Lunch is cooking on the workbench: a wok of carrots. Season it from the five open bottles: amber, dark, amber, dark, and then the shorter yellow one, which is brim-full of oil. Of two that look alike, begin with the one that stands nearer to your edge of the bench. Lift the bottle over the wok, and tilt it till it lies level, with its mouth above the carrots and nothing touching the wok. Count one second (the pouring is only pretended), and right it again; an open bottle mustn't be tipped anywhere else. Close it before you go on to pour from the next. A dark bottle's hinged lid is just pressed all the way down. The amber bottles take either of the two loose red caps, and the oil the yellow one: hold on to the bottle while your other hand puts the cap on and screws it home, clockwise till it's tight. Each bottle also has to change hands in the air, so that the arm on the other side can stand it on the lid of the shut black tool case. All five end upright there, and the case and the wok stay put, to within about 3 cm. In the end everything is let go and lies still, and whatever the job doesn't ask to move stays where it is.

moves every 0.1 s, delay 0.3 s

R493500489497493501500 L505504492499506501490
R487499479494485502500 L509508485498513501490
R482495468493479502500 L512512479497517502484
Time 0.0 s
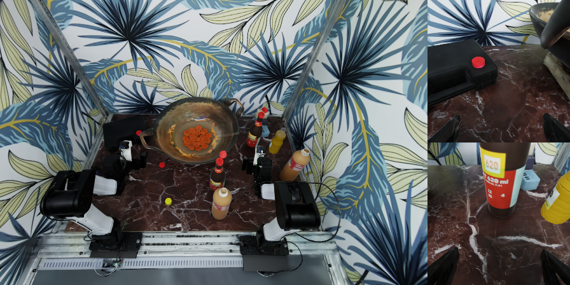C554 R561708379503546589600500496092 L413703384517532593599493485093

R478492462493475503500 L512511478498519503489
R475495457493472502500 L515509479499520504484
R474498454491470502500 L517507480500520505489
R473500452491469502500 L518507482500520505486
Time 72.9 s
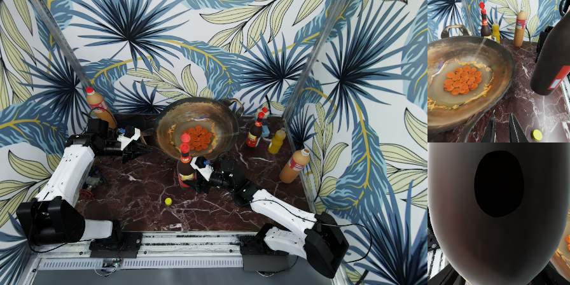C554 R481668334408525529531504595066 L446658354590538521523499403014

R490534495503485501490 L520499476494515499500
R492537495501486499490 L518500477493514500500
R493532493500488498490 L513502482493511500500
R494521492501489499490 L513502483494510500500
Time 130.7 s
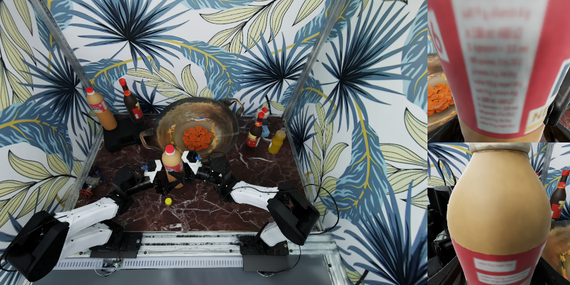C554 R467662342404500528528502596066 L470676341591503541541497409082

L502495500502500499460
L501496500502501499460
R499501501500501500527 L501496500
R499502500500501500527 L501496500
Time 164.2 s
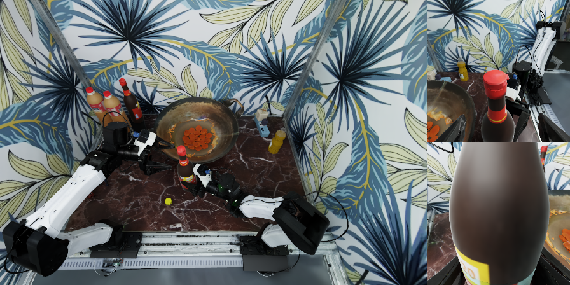C554 R479677338411509544545503589066 L471642337599510497497496400083

R500488500504500504490 L493502502508501495500
R500488500504500504490 L493502504507500496500
R500488500504500504490 L493509505503500497500
R500488500504500504490 L493511505502500498500
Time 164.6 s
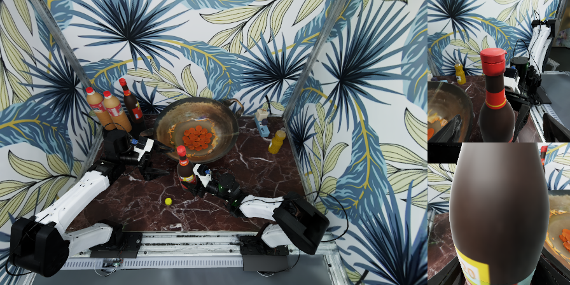C554 R479677338411509544545503589066 L469648337600504494494497400091

R500488500504500504490 L494509506
R500488500504500504490 L495506505503499498500
R500488500504500504490 L495506505503499498500
R500488500504500504490 L495506505502499498500
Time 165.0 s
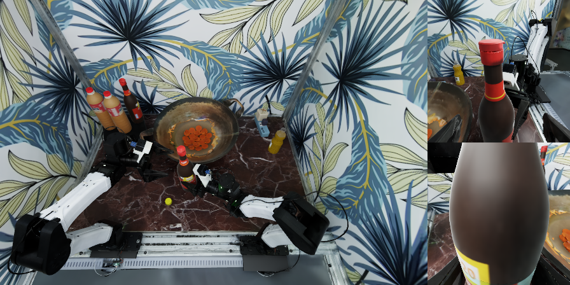C554 R479677338411509544545503589066 L468652337600502492492497400091

R500488500504500504490 L495505506502498499500
R500488500504500504490 L495503506503498499500
R500488500504500504490 L496501505503498499500
R500488500504500504490 L497501505503498499500
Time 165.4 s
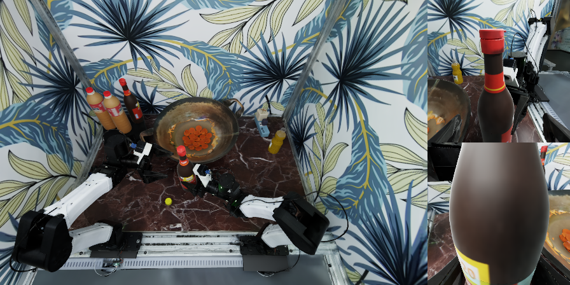C554 R479677338411509544545503589066 L467655337600500491491495400091

R500488500504500504490 L497500505503498499500
R500488500504500504490 L497499505503498499500
R500488500503500504490 L497499505503498499500
R500488500503500504490 L497499506503498500500
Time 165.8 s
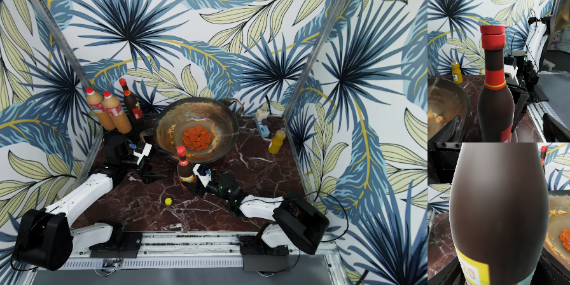C554 R479677338411509544545503589066 L467656337600500491491495401091

R500488500503500504490 L498499505503498500500
R500489500503500504490 L499499503
R500489500503500504490 L500497502
R500489500503500504490 L500497502
